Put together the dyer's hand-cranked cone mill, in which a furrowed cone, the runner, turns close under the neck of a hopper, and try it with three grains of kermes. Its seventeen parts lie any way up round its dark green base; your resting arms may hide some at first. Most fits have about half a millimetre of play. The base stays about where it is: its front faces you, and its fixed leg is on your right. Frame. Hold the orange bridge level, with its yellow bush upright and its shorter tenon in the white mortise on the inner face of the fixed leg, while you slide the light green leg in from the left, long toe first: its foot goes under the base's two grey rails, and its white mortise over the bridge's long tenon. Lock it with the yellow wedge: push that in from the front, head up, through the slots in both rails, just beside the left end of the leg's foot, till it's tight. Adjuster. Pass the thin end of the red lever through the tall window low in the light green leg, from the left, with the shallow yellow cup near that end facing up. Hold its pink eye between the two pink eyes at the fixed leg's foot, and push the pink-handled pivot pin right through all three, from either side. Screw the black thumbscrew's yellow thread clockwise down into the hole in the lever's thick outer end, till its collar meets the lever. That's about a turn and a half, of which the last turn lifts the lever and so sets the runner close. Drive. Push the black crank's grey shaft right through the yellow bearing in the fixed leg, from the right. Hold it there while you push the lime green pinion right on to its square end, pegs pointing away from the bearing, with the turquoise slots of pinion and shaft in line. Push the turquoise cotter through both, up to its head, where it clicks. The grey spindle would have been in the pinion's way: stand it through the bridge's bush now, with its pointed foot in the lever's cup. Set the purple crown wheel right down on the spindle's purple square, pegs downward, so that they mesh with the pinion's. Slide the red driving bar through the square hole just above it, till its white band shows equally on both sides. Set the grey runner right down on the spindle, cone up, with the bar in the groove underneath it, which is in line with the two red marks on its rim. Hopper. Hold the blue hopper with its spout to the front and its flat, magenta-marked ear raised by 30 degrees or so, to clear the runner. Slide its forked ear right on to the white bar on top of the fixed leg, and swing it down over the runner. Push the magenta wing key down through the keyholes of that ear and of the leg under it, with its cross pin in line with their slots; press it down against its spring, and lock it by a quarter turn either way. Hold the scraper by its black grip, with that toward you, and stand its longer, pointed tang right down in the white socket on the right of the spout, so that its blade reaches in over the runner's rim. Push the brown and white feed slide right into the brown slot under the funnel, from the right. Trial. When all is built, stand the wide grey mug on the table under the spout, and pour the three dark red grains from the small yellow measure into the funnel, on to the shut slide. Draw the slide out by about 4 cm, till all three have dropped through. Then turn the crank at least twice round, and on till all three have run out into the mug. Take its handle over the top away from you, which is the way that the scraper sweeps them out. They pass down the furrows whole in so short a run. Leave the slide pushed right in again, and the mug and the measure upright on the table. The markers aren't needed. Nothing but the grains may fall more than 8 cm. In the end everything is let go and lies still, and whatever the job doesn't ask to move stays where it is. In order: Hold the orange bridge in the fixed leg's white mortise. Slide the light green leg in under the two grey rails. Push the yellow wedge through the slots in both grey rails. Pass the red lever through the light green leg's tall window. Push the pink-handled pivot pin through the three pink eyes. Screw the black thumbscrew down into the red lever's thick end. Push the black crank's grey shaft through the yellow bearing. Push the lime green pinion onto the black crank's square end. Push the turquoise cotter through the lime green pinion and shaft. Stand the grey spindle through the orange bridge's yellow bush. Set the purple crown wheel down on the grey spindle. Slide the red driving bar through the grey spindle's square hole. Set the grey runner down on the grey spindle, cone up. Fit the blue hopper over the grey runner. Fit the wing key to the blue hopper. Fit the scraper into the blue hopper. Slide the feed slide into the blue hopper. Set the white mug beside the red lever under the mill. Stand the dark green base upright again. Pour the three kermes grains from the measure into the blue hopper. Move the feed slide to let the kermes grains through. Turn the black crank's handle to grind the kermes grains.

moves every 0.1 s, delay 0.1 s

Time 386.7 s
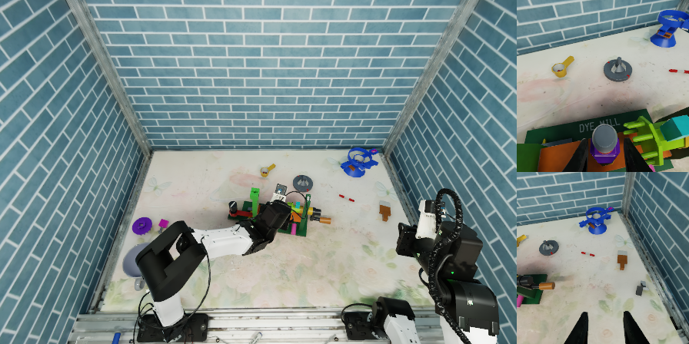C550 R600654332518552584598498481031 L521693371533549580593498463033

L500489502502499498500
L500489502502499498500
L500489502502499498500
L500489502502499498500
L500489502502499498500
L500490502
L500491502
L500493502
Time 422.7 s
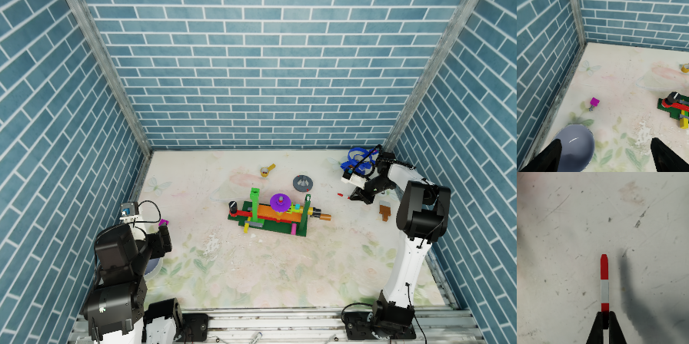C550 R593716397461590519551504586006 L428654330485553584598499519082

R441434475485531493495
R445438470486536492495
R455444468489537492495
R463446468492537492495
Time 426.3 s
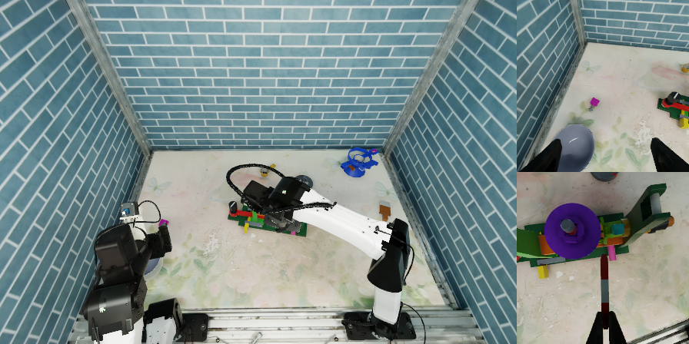C550 R521677348521589540595491470006 L428654330485553584598499519082

R480505517510504504495
R490499517508504504495
R495494514507503503495
R497492511505502503495
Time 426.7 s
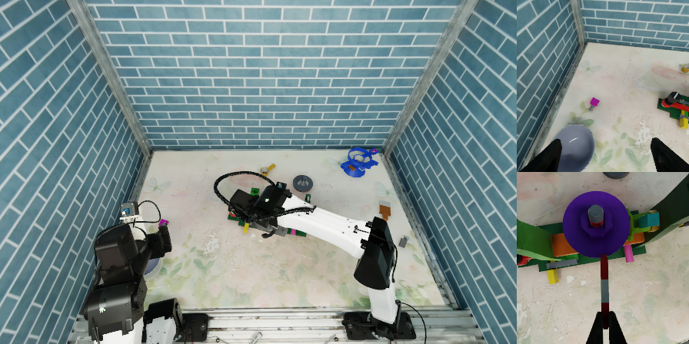C550 R514683350521587544594494467006 L428654330485553584598499519082

R498493509504502502495
R498493508504501502495
R498493508504501502495
R498493508504501502495
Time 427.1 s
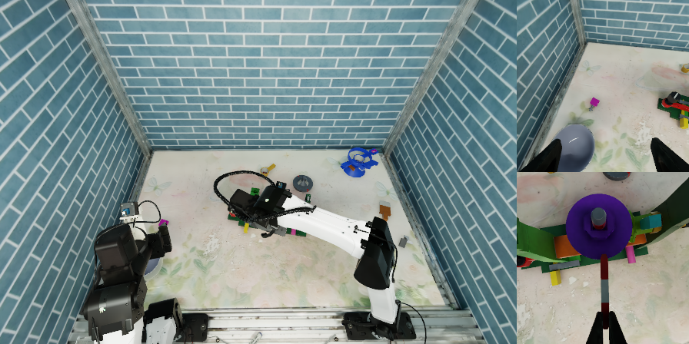C550 R514682350520587545594495467006 L428654330485553584598499519082

R499494507503501501495
R499494505
R499496503
hold
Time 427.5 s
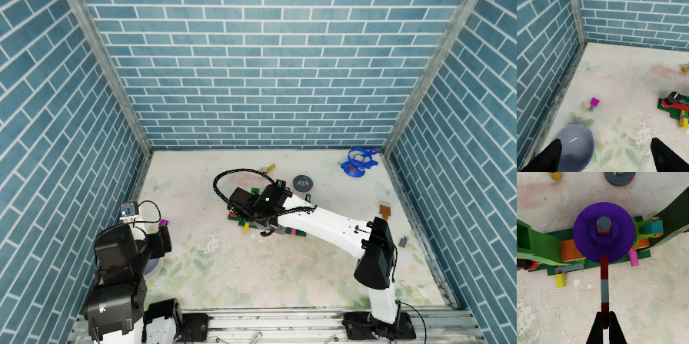C550 R513681352519586547594498467006 L428654330485553584598499519082

hold
hold
hold
hold
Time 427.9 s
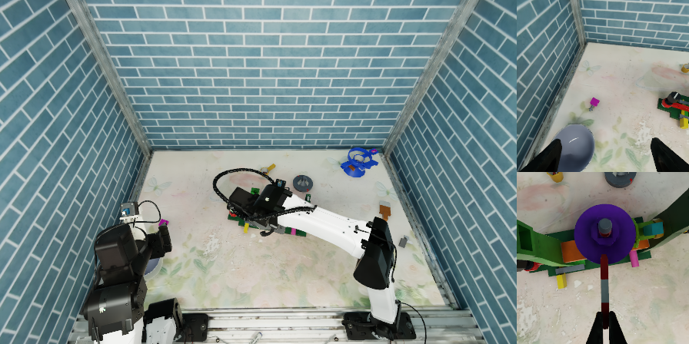C550 R513681352519586548594498466006 L428654330485553584598499519082

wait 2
R502502502
R502503504
R503504506
R503506507
R502507507501499500495
R501508506
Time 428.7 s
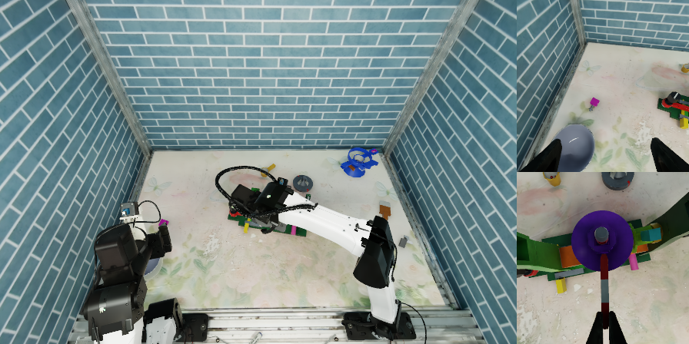C550 R514681354520586547593498465006 L428654330485553584598499519082

R502507505
R502504505
R502504504
R502504501
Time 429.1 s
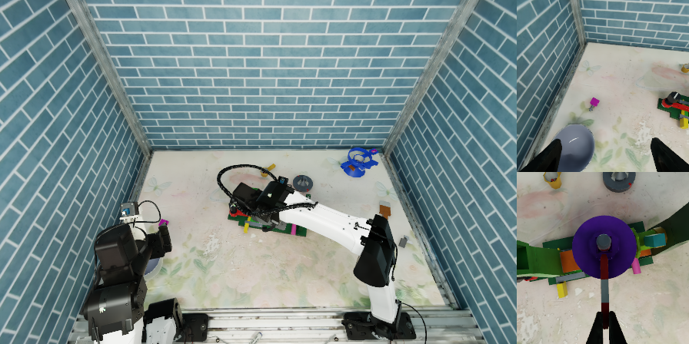C550 R515682356519586548593499464006 L428654330485553584598499519082

R501504500
R501504499
R501504499
R501503499
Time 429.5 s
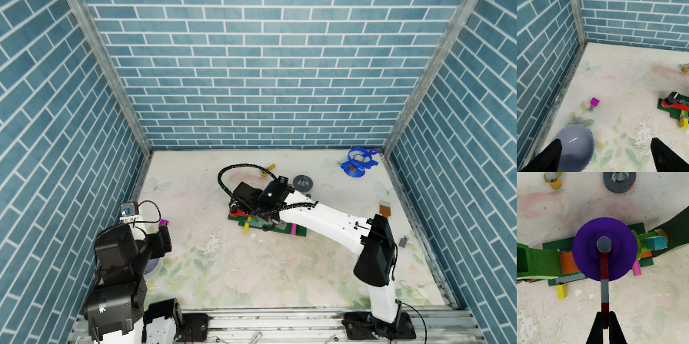C550 R515682356520586548594499465006 L428654330485553584598499519082

hold
hold
hold
hold
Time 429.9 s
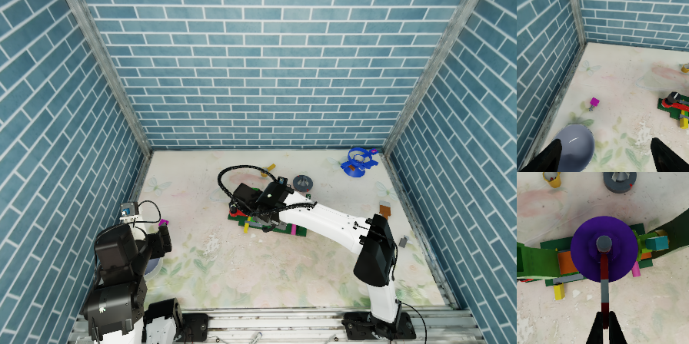C550 R515683357520585548594497466006 L428654330485553584598499519082

hold
R500499498
hold
R500499498
R500499498
R500499498
R500499498
R500499498
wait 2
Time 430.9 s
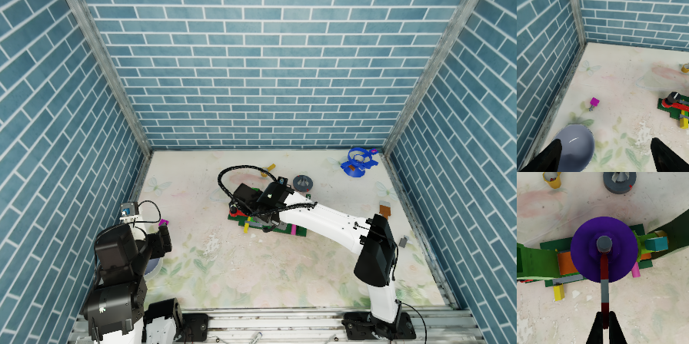C550 R515683357520585549594497466006 L428654330485553584598499519082

hold
R500499500498500501495
R501498502497500501495
R502498504
R503498507
R503498507
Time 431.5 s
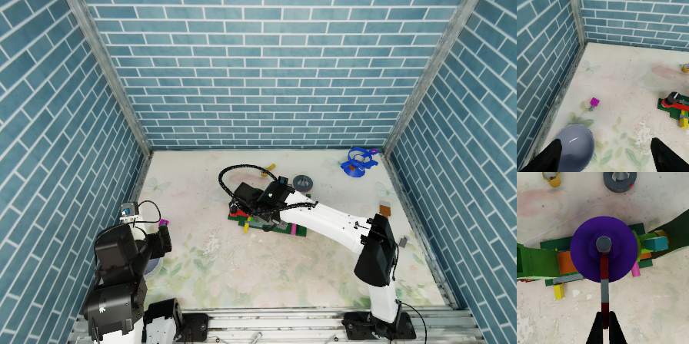C550 R515683357519586548594498466006 L428654330485553584598499519082

R503498508
R503498510
R502498510
R503499512
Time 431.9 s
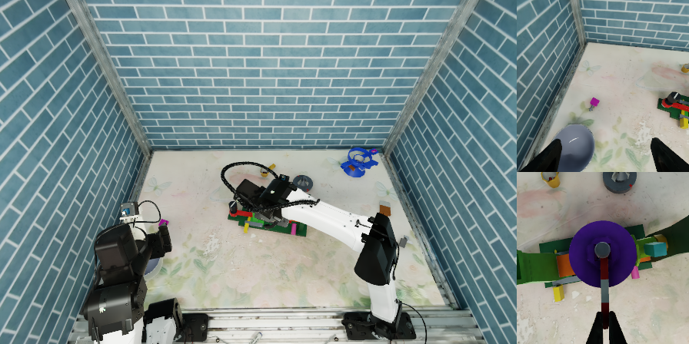C550 R516683358519586547594498466006 L428654330485553584598499519082

R503499513
R504499514
R504499515
R505500517
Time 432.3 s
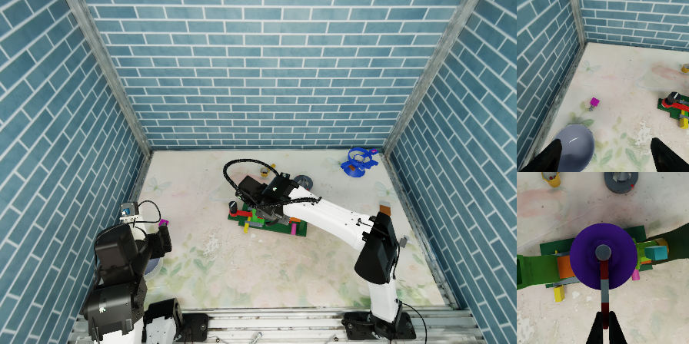C550 R517682360518587546594498467006 L428654330485553584598499519082

R504500515
R505500516
R505500516502501497495
R505500517502502497495
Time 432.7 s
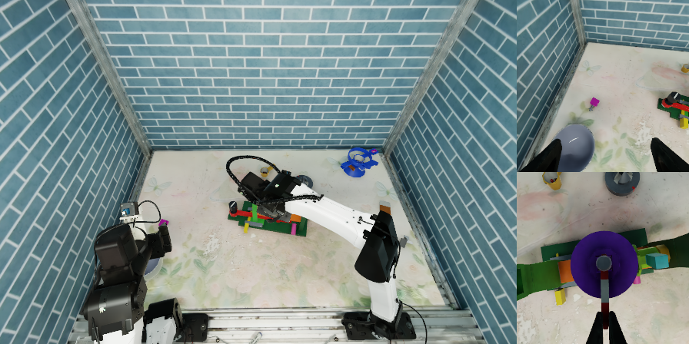C550 R517682361517588545594499467006 L428654330485553584598499519082

R504500516502502497495
R504500515503502497495
R504500513503502497495
R504500512503501497495
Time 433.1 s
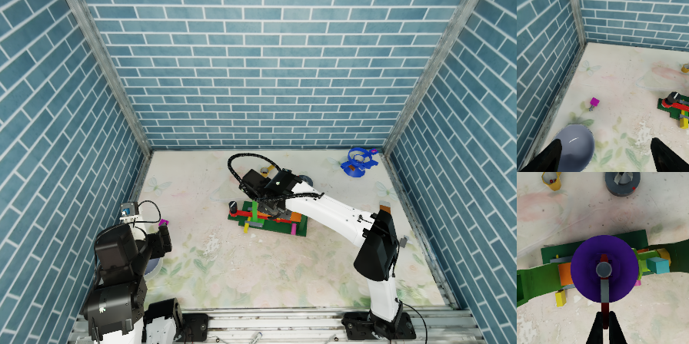C550 R518682363516588544594499467006 L428654330485553584598499519082

R504500512503501497495
R503501512503501497495
R503500511503502497495
R502500508503502497495
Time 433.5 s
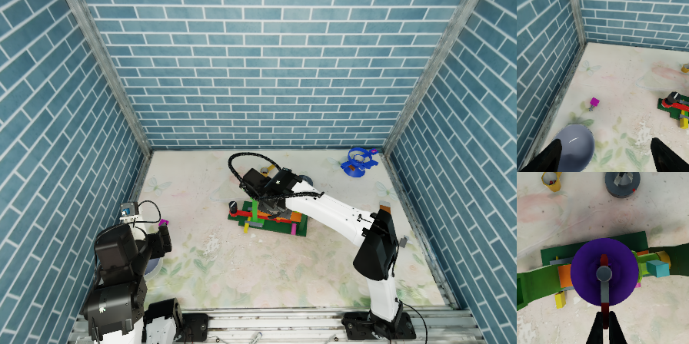C550 R518682363517588544594499467006 L428654330485553584598499519082

R501500504502501498495
hold
hold
hold
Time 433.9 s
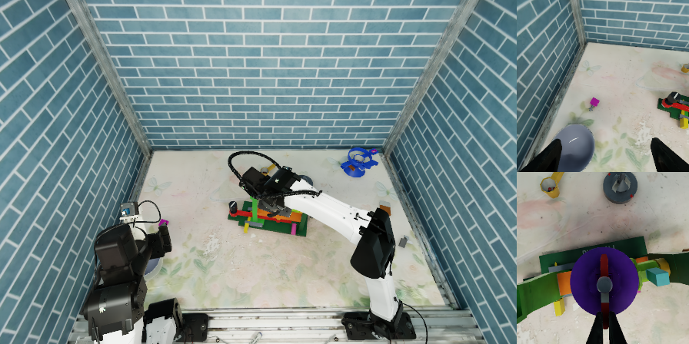C550 R519683366519587546594497466006 L428654330485553584598499519082

R500499500
R500500501
R501500503
R502500505
R502500505
R502499506
R502499505
R501500505
R501499504
R501499504
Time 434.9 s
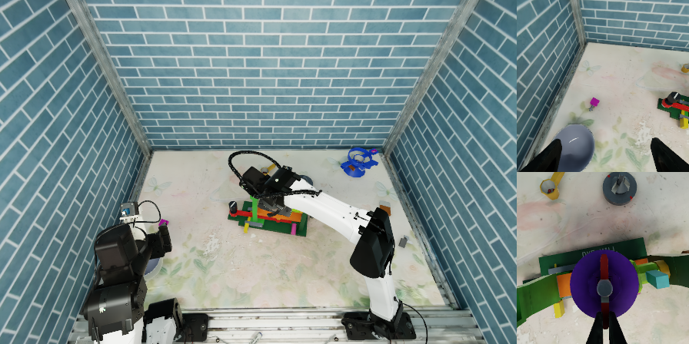C550 R519683366520587546594497465006 L428654330485553584598499519082

R501499503
hold
hold
hold
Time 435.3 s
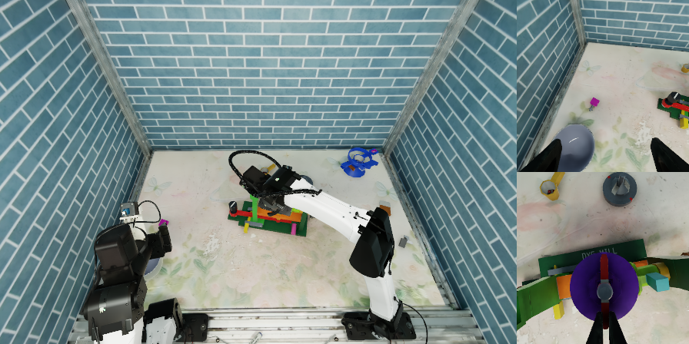C550 R519683367520587546594497466006 L428654330485553584598499519082

R500499501501500501521
R500499501501500501521
R499500500500500501517
R497501496
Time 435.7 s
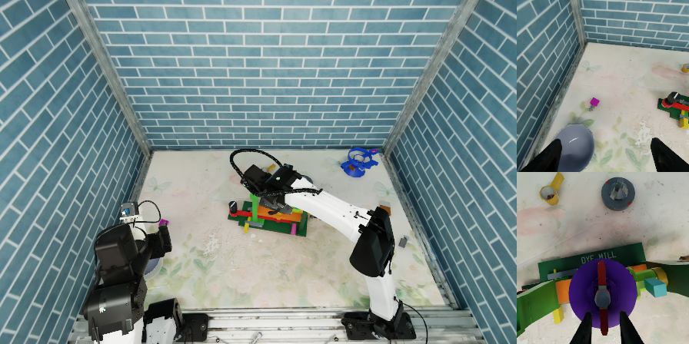C550 R520682368521586547593497465026 L428654330485553584598499519082

R495501494
R495502494
R496502495
R497502496
R498501496
R498501496
R498501497
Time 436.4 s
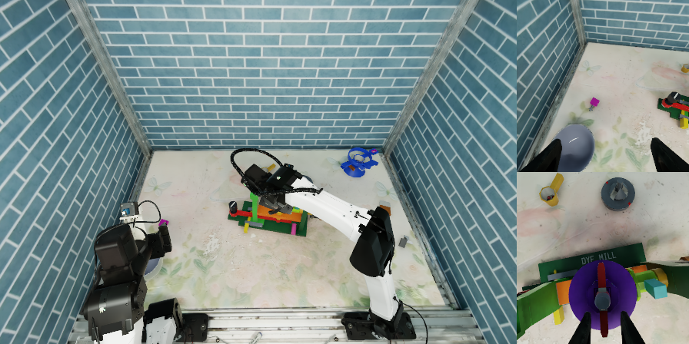C550 R520682368520586547593497465027 L428654330485553584598499519082

R499501497
R499500498
hold
hold
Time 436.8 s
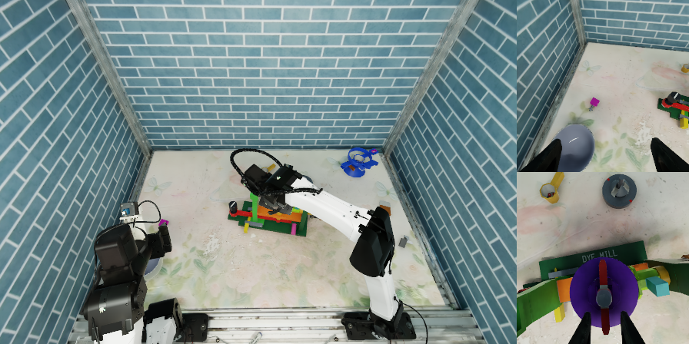C550 R520683368520587546594498465027 L428654330485553584598499519082

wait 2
R499493495
R497487491
R496481488
R496475488
R500482493
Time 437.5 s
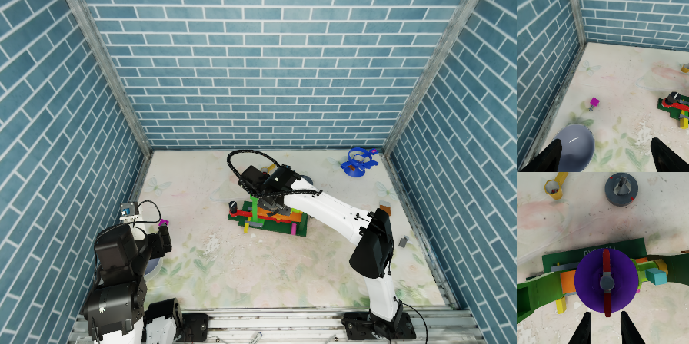C550 R518679365518587546594498467027 L428654330485553584598499519082

R504491496
R505498499500502498500
R504499500
R503499501
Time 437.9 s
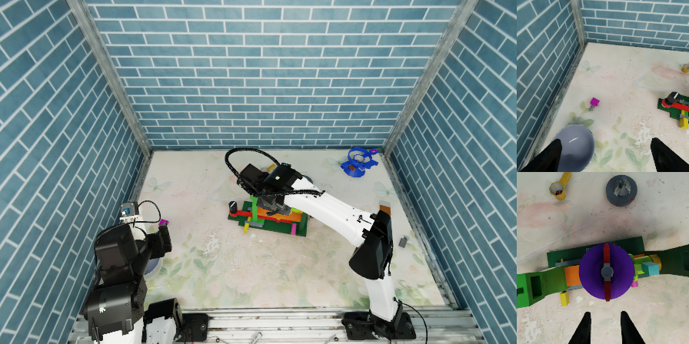C550 R517676364518587546595498467027 L428654330485553584598499519082

R503499501
R503499501
R502499501
R501499502
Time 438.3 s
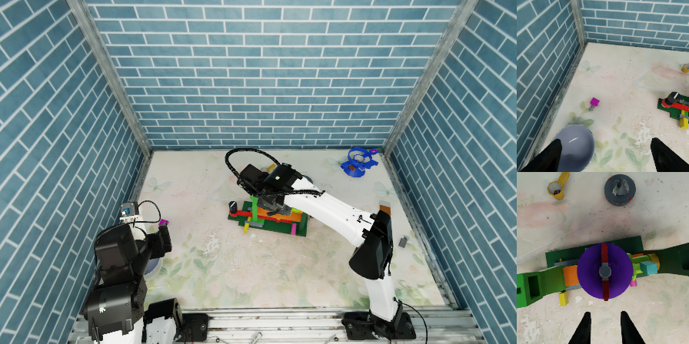C550 R518676363519587546594497467027 L428654330485553584598499519082

R501498502
R501499502
R500499502
hold
